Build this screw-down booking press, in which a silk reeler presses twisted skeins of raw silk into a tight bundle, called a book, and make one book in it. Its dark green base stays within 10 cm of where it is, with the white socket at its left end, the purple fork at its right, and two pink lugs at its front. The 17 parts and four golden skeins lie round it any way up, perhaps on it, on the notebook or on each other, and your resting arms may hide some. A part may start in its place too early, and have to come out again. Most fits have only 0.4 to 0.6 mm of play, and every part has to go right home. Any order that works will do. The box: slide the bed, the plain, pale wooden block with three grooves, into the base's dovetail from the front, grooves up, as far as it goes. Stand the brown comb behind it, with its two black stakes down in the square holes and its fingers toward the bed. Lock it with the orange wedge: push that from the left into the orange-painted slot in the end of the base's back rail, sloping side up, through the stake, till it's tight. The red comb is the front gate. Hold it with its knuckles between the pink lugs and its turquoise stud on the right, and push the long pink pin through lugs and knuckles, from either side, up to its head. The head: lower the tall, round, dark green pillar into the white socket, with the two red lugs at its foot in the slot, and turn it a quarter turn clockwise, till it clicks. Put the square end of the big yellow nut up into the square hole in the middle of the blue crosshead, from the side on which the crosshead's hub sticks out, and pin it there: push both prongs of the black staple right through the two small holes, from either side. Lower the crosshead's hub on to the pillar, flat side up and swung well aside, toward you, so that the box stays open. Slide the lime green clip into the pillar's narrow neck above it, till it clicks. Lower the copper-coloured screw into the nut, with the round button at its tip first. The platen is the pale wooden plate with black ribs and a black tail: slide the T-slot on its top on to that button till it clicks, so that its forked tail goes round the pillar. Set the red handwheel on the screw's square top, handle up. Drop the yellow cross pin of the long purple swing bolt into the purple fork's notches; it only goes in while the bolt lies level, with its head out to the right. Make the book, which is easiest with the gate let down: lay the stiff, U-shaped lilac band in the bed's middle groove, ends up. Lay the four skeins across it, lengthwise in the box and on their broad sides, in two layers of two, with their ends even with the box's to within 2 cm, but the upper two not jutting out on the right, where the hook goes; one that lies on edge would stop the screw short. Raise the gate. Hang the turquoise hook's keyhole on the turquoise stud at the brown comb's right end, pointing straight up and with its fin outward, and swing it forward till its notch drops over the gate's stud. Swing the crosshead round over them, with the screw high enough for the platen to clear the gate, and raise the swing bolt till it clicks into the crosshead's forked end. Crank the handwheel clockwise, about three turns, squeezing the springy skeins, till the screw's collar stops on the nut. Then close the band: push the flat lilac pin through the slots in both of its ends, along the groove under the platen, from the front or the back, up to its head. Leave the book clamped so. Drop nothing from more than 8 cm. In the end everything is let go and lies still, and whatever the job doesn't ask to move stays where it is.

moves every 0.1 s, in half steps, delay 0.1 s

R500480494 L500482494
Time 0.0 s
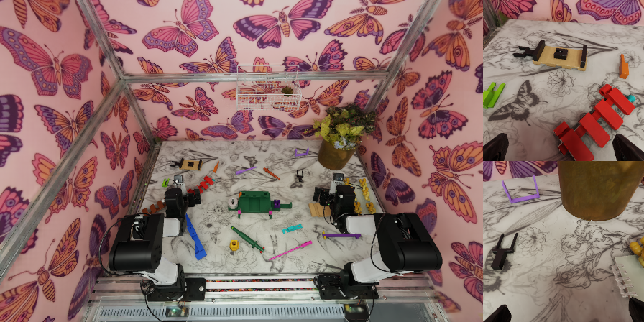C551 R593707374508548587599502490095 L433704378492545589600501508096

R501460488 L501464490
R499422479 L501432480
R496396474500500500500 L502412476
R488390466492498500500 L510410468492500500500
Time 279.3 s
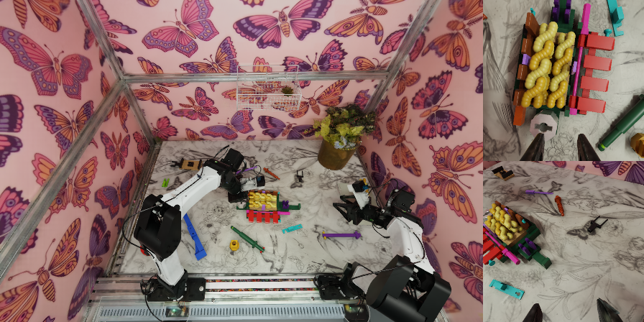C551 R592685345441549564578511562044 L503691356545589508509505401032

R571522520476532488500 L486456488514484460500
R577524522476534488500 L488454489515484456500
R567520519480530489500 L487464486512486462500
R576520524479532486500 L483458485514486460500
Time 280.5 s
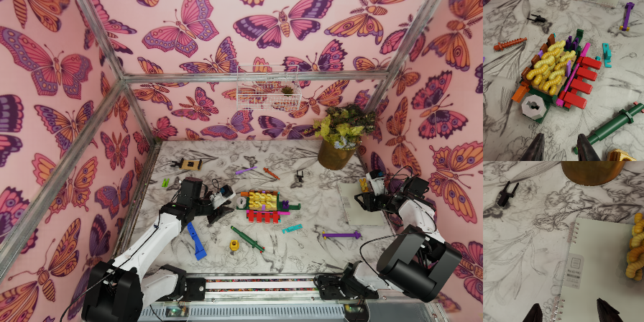C551 R620692355477574563597513520044 L487685344575557534538505408032

R581516521481534487500 L480460480513488464500
R586516520479536484500 L482456483516490463500
R576514519481532485500 L482464483512490468500
R567522519483530487500 L487464486511494472500
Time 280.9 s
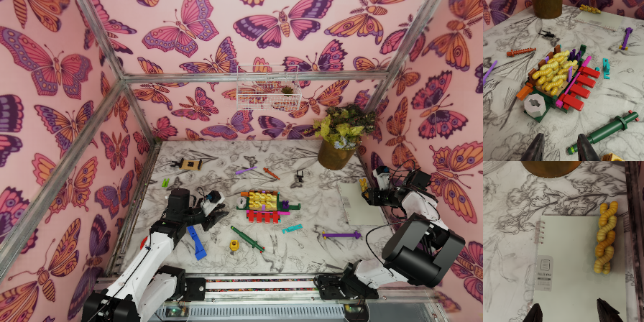C551 R630695358490581558599509505044 L482683340579544543547502412032

R556526516486526488500 L494466492510498478500
R553528520488522489500 L492474492509498482500
R546524520490518489500 L494476492510498484500
R535512517494514490500 L498478493509500488500
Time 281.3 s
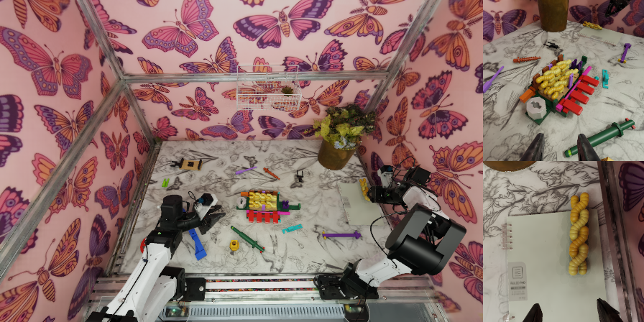C551 R637699360498585552600506493044 L480680338581535546550499413032

R524508519498510491500 L501480496508500492500
R516510519500506492500 L502482500508500494500
R513514520500504494500 L502484500507500496500
R512518519500502494500 L502486500507502496500
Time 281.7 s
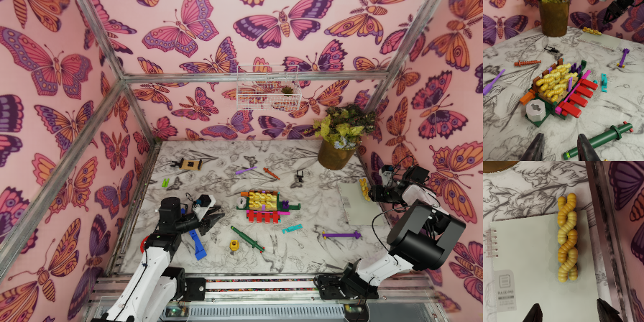C551 R640701362501586551599505489044 L480679338582532547551498414032

R510516517500502494500 L500486500507502496500
R510514517500502494500 L500488500505502497500
R509512515500502494500 L500492500
R507510512 L500496500
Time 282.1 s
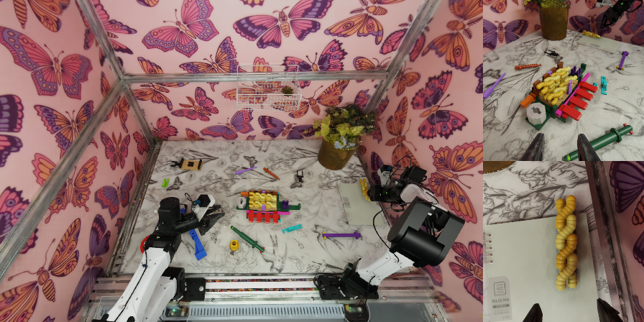C551 R640703364502586551599504489044 L480678338583530547550499413032

R506506510
R506504508
R505506505
R505506505
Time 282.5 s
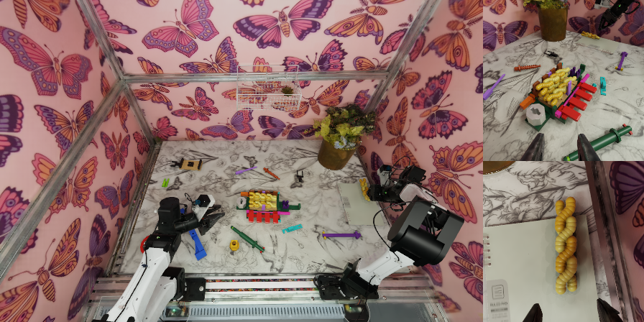C551 R640704364502586551599504489044 L480678337583530547550499413032

R505506503
R504504501
hold
hold
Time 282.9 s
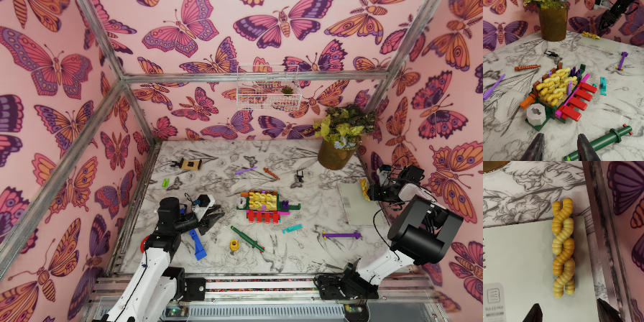C551 R641704365504586550599502488044 L480678338583530547550499413032

hold
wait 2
R496510509500502502500
R494520517500504502500
R495530521
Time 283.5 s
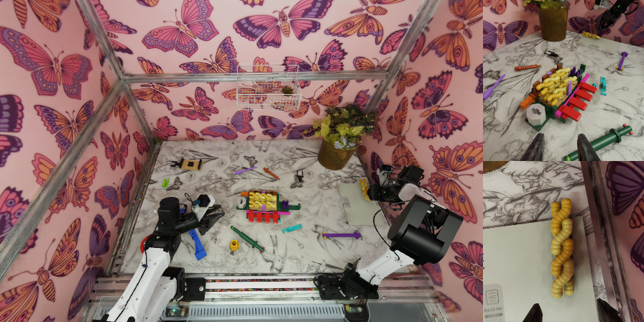C551 R641705365505586550599502488044 L480678338583530547550499413032

R498534522
R505524514
R505522512
R503520511
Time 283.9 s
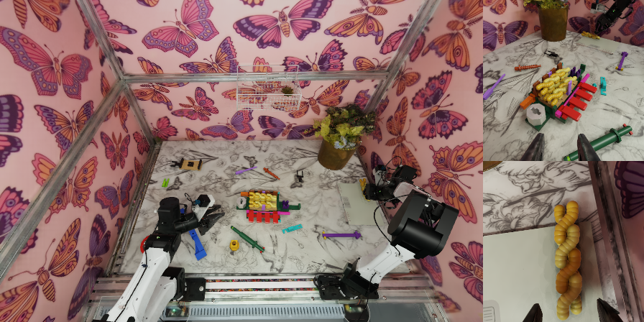C551 R640709369504587550599503487044 L480678338583530547550499413032

R501522511
R500520506
R501516504
R502516507
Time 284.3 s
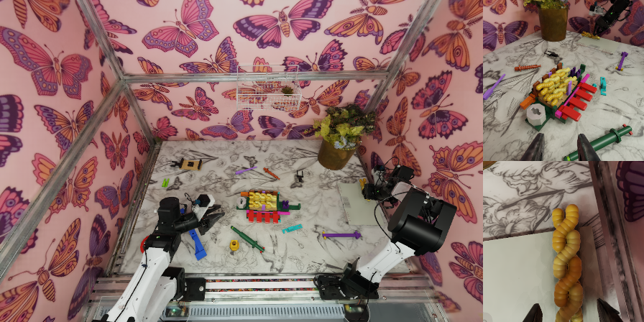C551 R641712370505586550599502487044 L480678338583530547550499413032

R500520506
R500522508
R500516506
R501510504
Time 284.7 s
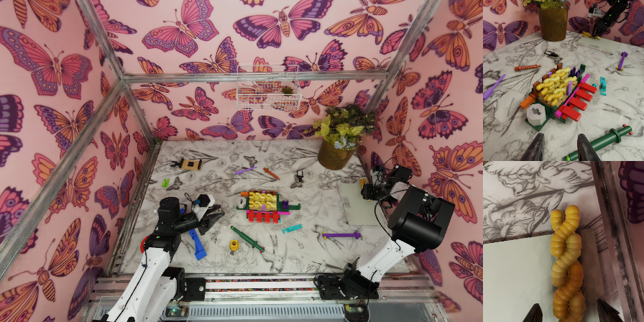C551 R641715372505587550599502487044 L480678338583530547550499413032

R502504500
hold
hold
hold
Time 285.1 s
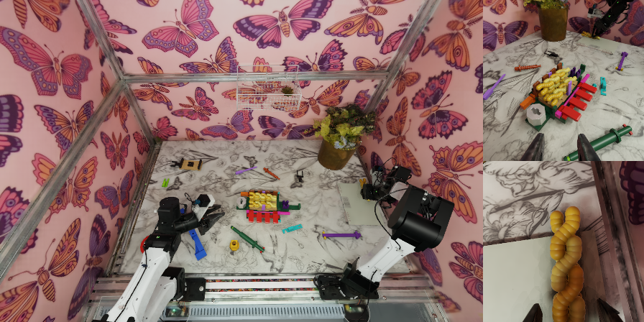C551 R641715372505586550599502486044 L480678338583530547550499413032

hold
hold
R499504498
R499504498
R499504498
R499504498
R499504498
R499504498
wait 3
R498500500500502500460
R500500500500502500460
R500500500500502500474
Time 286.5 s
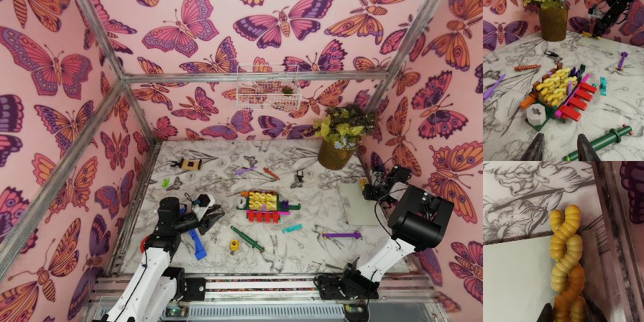C551 R641715372505586550599502486026 L480678338583530547550499413032

R498500500500500500474
R498500500500500500474
R498478500
R499456498
R490426498500496500490
R485396496500494500490
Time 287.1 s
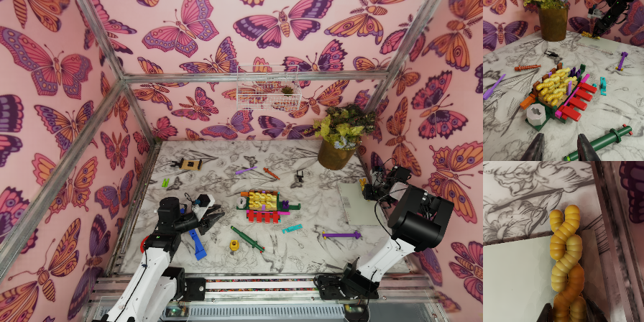C551 R641715371505587549599503486026 L480678338583530547550499413032

R459394500505482497490
R436406500507470496490
R423436495505466497490
R412458490504460499490
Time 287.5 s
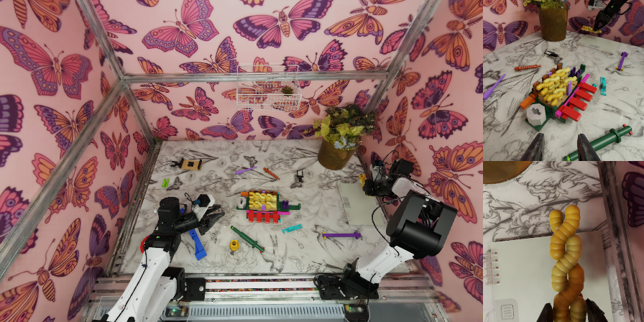C551 R635704371502587549600502492026 L480678338583530547550499413032

R405470484504458501490
R411470485504460501490
R410464489506458501490
R409460491508456502490
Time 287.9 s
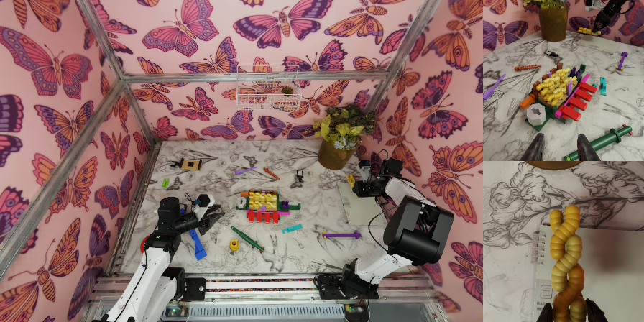C551 R623702369494588547600502510026 L480678338583530547550499413032

R412464490508458502490
R406466486508456502490
R405466486508456502490
R411466485506458501490
